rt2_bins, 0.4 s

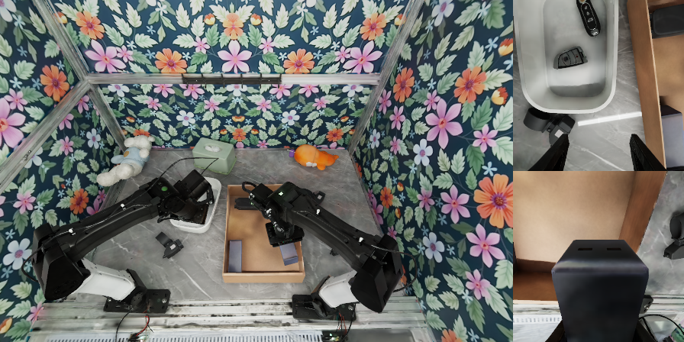R 152 -172 165, 1 -14 -99, 23 -96 14, 44. L 235 129 164, 32 -5 -94, -14 -99 0, 60. Camera -157 -83 882, 64 1 -77, 3 -100 1

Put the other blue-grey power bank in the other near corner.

0 134 129 91 124 124 113 255 128 128 128 128 128 128 95
